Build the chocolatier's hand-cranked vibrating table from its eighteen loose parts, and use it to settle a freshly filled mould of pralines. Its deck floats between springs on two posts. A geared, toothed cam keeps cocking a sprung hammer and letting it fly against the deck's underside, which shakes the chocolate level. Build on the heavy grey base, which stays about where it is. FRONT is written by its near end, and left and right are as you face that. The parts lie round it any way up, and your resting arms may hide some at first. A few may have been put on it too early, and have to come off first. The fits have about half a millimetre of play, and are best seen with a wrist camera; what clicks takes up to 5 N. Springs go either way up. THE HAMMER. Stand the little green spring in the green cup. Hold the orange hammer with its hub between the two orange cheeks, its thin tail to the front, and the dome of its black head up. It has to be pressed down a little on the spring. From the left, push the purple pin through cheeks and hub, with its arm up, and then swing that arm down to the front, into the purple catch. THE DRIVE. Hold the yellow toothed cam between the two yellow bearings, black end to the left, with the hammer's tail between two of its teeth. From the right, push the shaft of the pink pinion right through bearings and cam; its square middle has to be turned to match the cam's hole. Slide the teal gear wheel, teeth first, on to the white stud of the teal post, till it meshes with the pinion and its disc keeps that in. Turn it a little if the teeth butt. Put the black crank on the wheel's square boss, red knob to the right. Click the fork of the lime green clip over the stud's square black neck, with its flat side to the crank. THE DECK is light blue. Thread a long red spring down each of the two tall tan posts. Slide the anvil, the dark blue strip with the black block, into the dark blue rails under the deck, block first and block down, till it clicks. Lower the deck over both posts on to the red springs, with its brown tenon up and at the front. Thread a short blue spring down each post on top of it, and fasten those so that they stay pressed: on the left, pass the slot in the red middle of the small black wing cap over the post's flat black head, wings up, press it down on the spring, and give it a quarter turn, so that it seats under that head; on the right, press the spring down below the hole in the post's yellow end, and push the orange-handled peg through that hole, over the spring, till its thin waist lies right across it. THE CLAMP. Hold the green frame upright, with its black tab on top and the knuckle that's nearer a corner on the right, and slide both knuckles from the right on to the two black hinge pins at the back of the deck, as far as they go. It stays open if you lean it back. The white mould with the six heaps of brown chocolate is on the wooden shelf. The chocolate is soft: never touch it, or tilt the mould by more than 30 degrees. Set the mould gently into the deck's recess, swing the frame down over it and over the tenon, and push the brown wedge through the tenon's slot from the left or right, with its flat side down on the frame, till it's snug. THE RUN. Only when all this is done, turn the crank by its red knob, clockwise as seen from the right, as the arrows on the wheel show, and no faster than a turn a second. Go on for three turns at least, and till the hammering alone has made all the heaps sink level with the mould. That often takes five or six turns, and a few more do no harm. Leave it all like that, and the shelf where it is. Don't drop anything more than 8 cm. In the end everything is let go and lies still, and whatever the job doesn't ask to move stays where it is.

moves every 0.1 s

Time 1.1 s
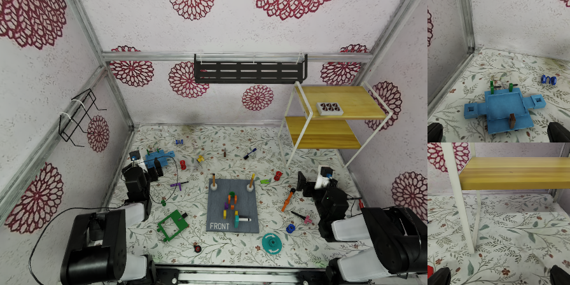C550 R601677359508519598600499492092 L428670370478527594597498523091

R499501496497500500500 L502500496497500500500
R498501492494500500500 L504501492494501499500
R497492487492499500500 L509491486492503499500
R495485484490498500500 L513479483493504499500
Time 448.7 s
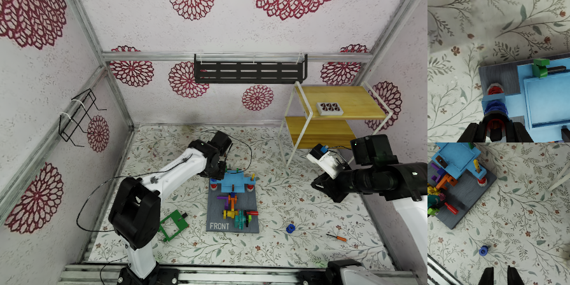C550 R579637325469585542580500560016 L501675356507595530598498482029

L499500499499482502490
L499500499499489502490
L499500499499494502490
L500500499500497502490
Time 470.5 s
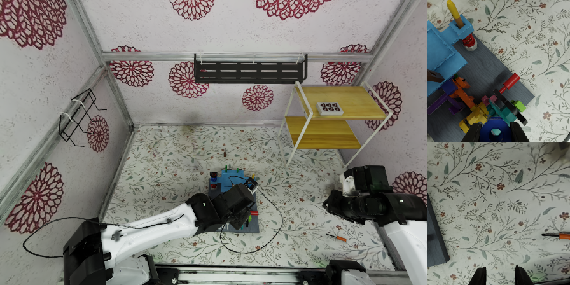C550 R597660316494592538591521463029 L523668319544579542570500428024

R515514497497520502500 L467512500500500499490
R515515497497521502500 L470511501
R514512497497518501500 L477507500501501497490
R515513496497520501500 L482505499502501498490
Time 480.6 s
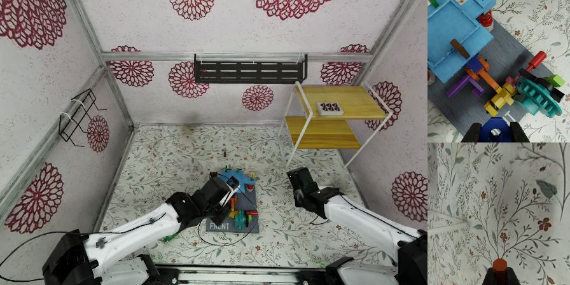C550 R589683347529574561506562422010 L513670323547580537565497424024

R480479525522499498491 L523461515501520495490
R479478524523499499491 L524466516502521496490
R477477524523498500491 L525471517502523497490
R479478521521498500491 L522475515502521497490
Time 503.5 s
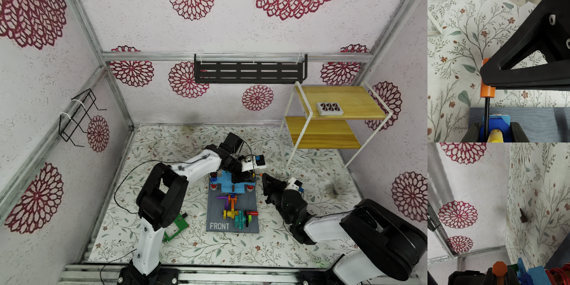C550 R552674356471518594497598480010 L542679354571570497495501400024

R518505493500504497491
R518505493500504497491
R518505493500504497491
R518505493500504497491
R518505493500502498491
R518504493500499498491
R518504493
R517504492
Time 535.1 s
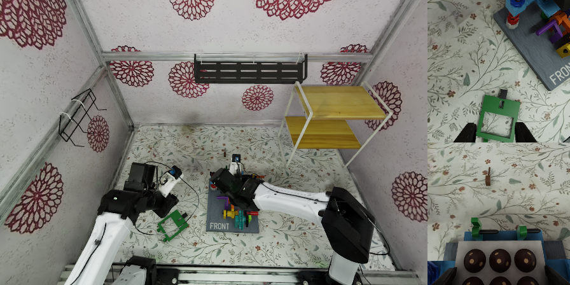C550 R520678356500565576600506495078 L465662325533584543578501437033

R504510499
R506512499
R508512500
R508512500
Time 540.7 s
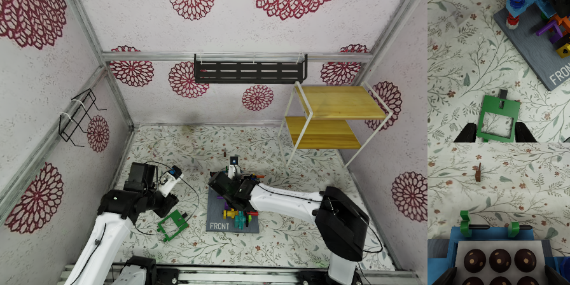C550 R522680355509564576600493494078 L465662326533584543578501437033

R498497501
R498498501
R498498501
R498498501
R498498501
R498498501
R495496500500499503490
R493494498501499504490
R493494498501499503490
R493494498501499503490
R494494498501499503490
R494494498501499503490
R494494499501499503490
R494494499501499503490
R494494499500499503490
R495494499
R496495499
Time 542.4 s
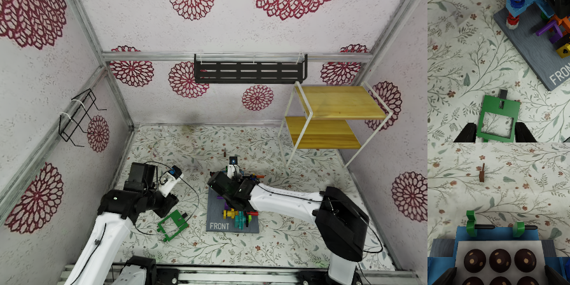C550 R521680355507565576600495495078 L465662326533584543578501437033

R499496499
R501496500
R501497500
R501497500
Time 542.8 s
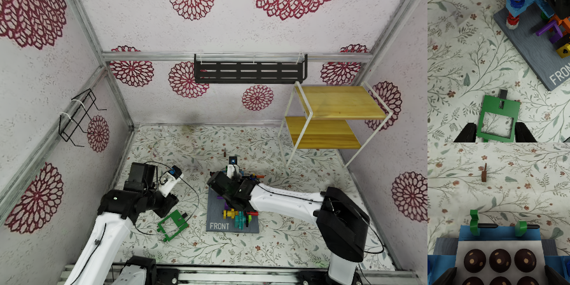C550 R520679355506565576600496496078 L465662326533584543578501437033

R501498501
R502499501
R503499502
R503499502
R503499502
R503499502
R503499502
R503499502
R503499502
R502499501
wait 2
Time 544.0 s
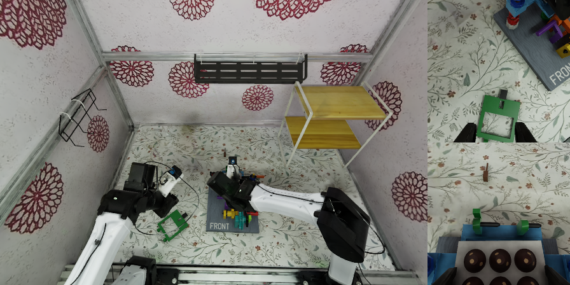C550 R520679355505565576600496497078 L465662326533584543578501437033

R504498503
R505498504501502500490
R505498504
R504499504
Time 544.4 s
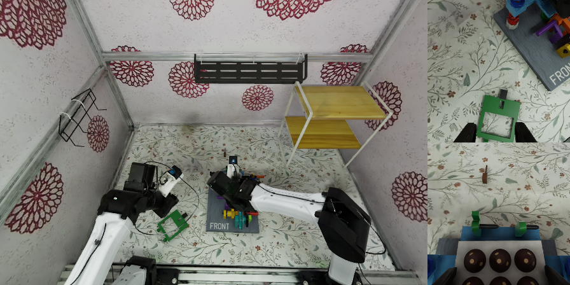C550 R520678355506564576600496496078 L465662326533584543578501437033

R504500503
R503500502
R502501501
R502501501
R502501501
R502501501
R502501501
hold
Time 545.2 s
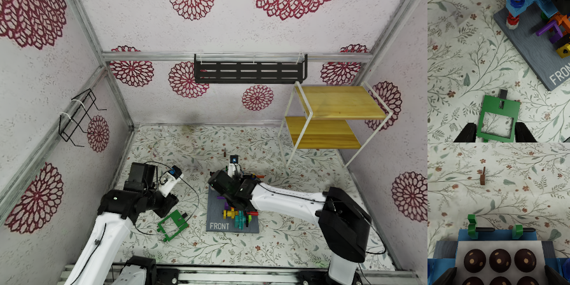C550 R521678356506564576600496495078 L465662326533584543578501437033

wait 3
R500502500
R500503500
R500504499
R499505499
R499506499
R498506499
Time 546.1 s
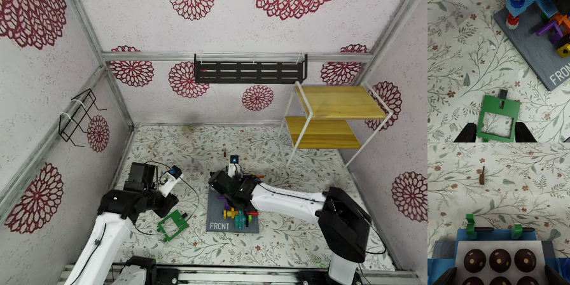C550 R521678355507564576600496495078 L465662326533584543578501437033

R498507499
R498507499
R498507500
R498508501
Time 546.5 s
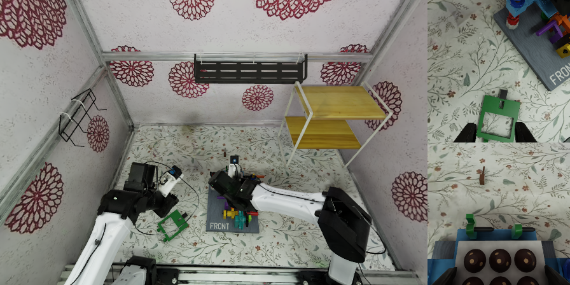C550 R521679356506564577600496495078 L465662326533584543578501437033

R498508501
R497508502
R497509501
R497509501500500500490
R497510500501500501490
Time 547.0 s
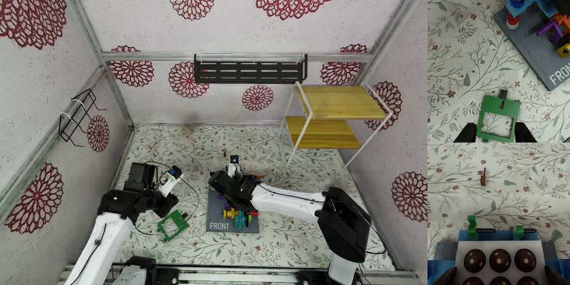C550 R521678356506563577600497495078 L465662326533584543578501437033

R497511498503500502490
R498513497503500502490
R498510497504499503490
R498506499503500503490
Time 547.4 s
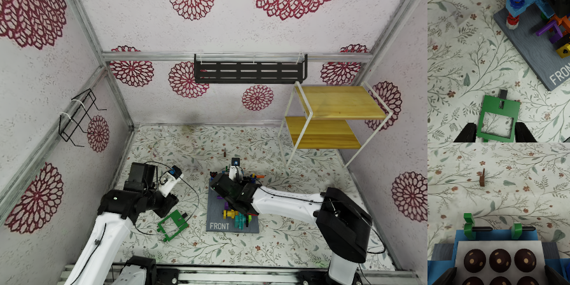C550 R522680356505561579600500494078 L465662326533584543578501437033

R497505499
R497506498
R497508498
R497508497
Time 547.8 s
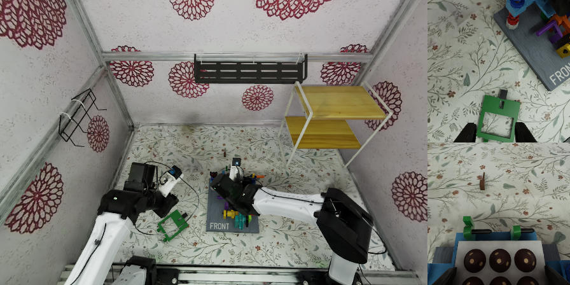C550 R522680356505559580600501493078 L465662326533584543578501437033

R497507498
R497507497
R497507497
R497507497
R498507498
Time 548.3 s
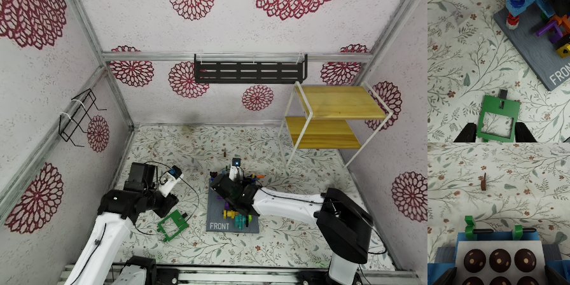C550 R521680356504559581600502494078 L465662326533584543578501437033

R499507498
R500505499
R500504500
R500504500
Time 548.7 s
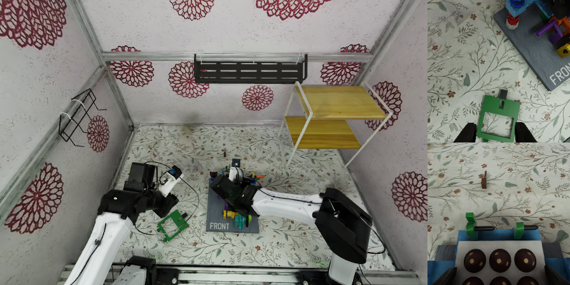C550 R521681356504559580600502494078 L465662326533584543578501437033

R500503500
R500503500
R500503500
R500502500
R500502500
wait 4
R500499500
R500497500500500500490
R500497499
R500497499
R500497500
R500497500
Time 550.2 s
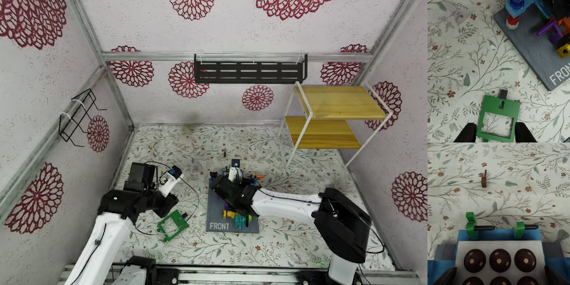C550 R521681356504560580600502494078 L465662326533584543578501437033

R500497500500500500514
R500497500500500500507
R500497500501500500506
R500495502
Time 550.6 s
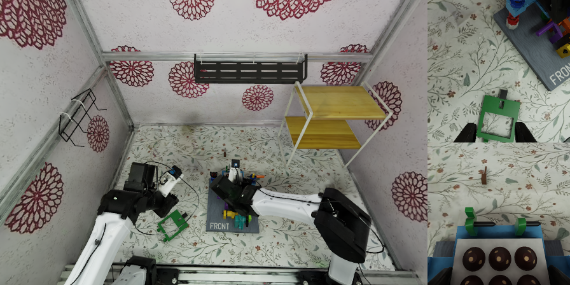C550 R521682355504561579600501495086 L465662326533584543578501437033

R500495502
R500495502
R500495502
R500495502
R500495502
R500495502
R500495502
R500495502
R500495502
R500496502
R500496502
R500496502
R500496502
R500496501
R500496502
R500497502
R500497501
R500497501
R500497501
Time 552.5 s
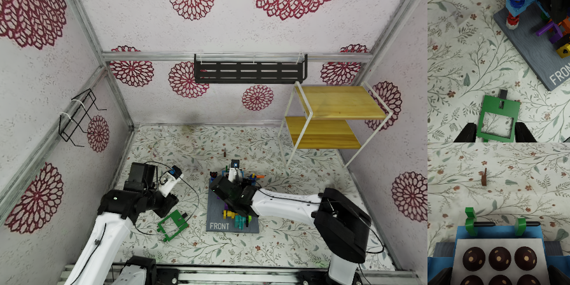C550 R521682355504560580600500495086 L465662326533584543578501437033

R499497501
R499497500
R499497500
R499497500
R499497501
R500497501
R499497501
R499497500
R499498500
R500492497 L498510494496501504493
R500486494 L495520488492502508493
R500480490 L493533482487504513500
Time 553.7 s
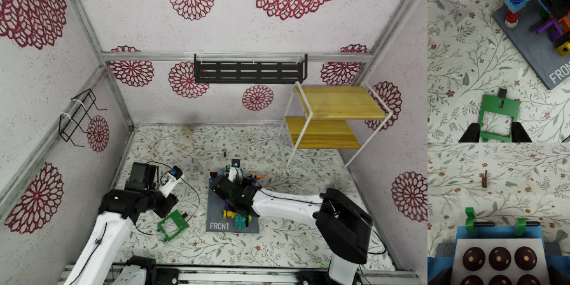C550 R521680355504559580600501495086 L466664325532586541577502436027

R501476486 L491544476483505517500
R501475485 L490551472481506519500
R501473484 L489551472482506520500
R501473484 L489537479487504515500
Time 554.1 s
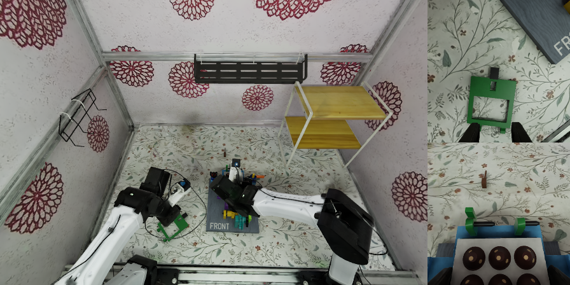C550 R521677354504558581600502494086 L466677318521595524571502430027

R501474484 L489534481488504514500
R501491489497500498500 L490532482489504514500
R506518491492499492500 L491533481488504514500
R506529490490498490500 L491530482489504512500
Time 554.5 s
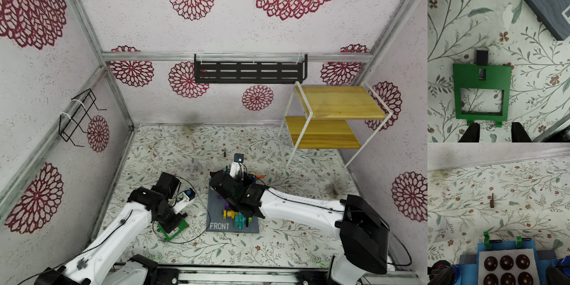C550 R520666353502552585599509492085 L465685313511599512567501426027

R505529490489498490500 L491524486492502510500
R504527490490498491500 L492521487493502509500
R502523491491498493500 L492519488494501509500
R501514493494498496500 L492517489494500508500
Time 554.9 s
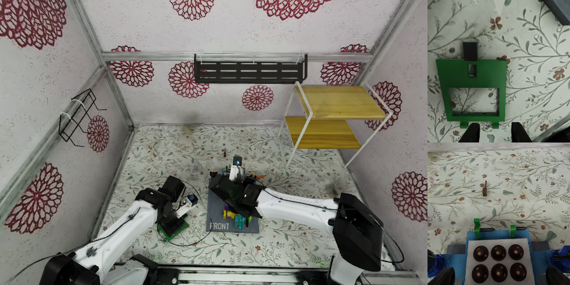C550 R521672352505558581600502492085 L465690311506600507564501423027

R500506496497498498500 L492513491495499507500
R499501498 L492512490495500506500
L492511488495500506500
L492513486493500506500
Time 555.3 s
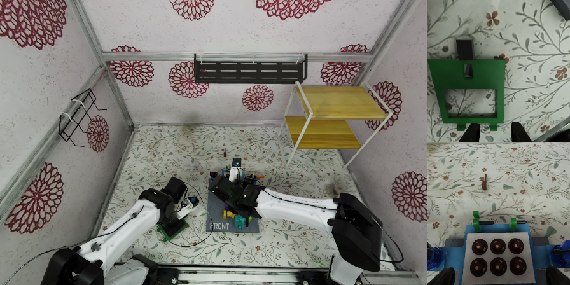C550 R521673351505560580600501494085 L465692310504600504563501423027

L492513486493500506500
L492511488494500506500
L492508489496499505500
L492506490496499505500
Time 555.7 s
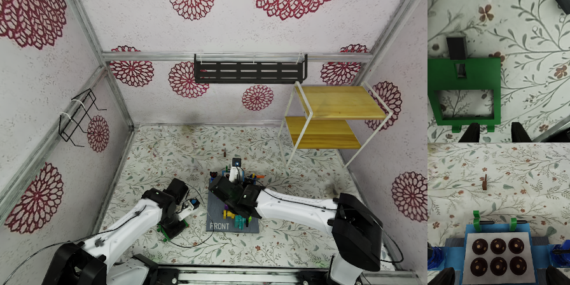C550 R521673351505560580600501494085 L465694309503600502563499422027

L491506491496499505500
L491506491496499505500
L491506491496499505500
L492505491497499504500
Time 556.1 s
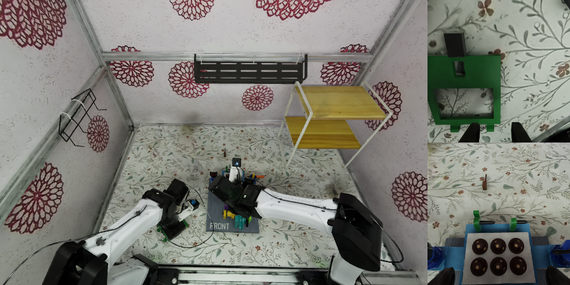C550 R521673351505560580600500494085 L464695308501600501563500423027

L494503493498500503500
L497501496
L499500498
hold
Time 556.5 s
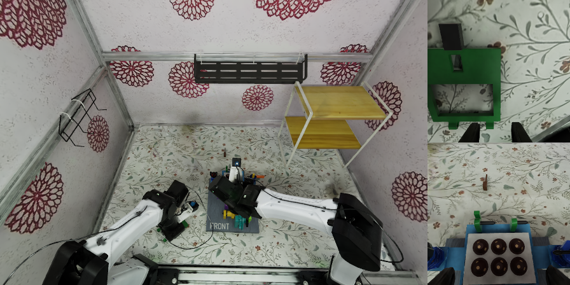C550 R521673351504559580600501494085 L463695307499600500563500422027

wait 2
L501505502501500499500
L502510504502500499500
L502515505
L503516507503499499500
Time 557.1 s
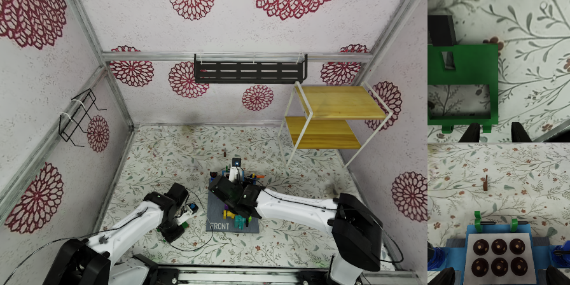C550 R521673351504559580600501494085 L462698306499600498563499423027

L503513508503499499500
L503511508503500499500
L503510507503500499500
L502510506
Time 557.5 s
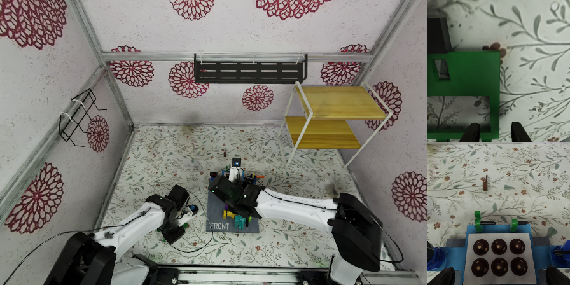C550 R521673351504559580600501494085 L462702306499600499564500423027

L502509505
L502508504501500499500
L501508502
L501507501500500500500
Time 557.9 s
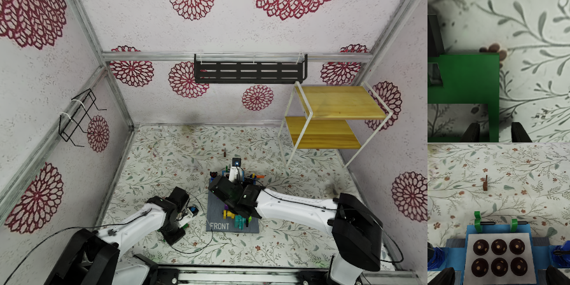C550 R521673351504559580600501494085 L462704306498600499564500423027

L501504502
L502502504
L502501504
L502501504
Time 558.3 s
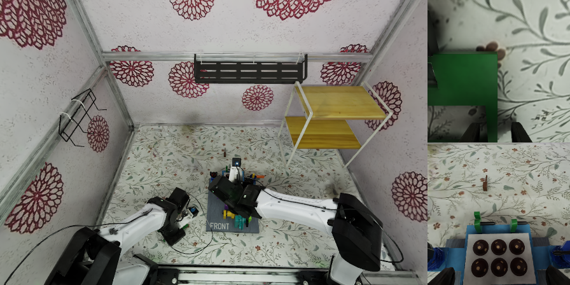C550 R521673351505559580600501494085 L462705306498600498564500423027

L502501504
L501501504
L501500503
L501500502
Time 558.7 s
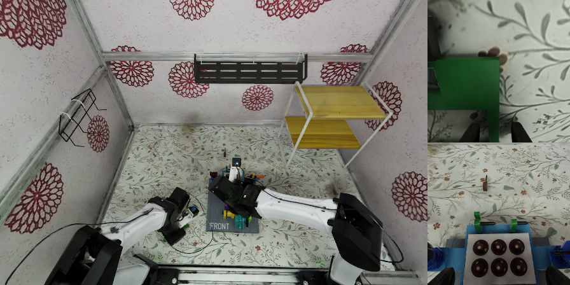C550 R521673351505559580600501494085 L462705306498600499564500423027

hold
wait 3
L501499502
L501499503501500499500
L501499503
